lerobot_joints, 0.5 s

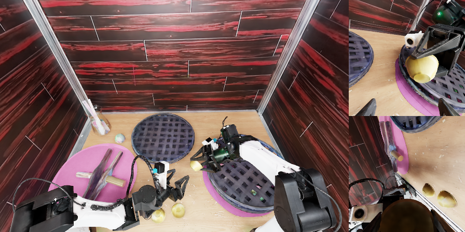R joints 11 92 62 -45 -62 31, 273 -96 160, -6 89 -46, -23 -46 -86, 59. L joints -65 86 23 55 -24 -27, 223 -26 155, 74 -66 -13, -57 -71 41, 75. Camera -75 -27 796, 70 3 -71, 2 -100 -3
{"right_j1.pos": 11.0, "right_j2.pos": 92.0, "right_j3.pos": 61.8, "right_j4.pos": -45.2, "right_j5.pos": -62.2, "right_j6.pos": 31.3, "right_grip.pos": 62, "left_j1.pos": -65.4, "left_j2.pos": 85.7, "left_j3.pos": 23.1, "left_j4.pos": 54.9, "left_j5.pos": -24.0, "left_j6.pos": -27.0, "left_grip.pos": 80}

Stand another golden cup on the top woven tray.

{"right_j1.pos": -1.1, "right_j2.pos": 58.5, "right_j3.pos": 47.0, "right_j4.pos": -50.9, "right_j5.pos": -31.7, "right_j6.pos": 16.1, "right_grip.pos": 60, "left_j1.pos": -65.5, "left_j2.pos": 71.9, "left_j3.pos": 45.1, "left_j4.pos": -27.0, "left_j5.pos": -9.9, "left_j6.pos": -12.8, "left_grip.pos": 81}
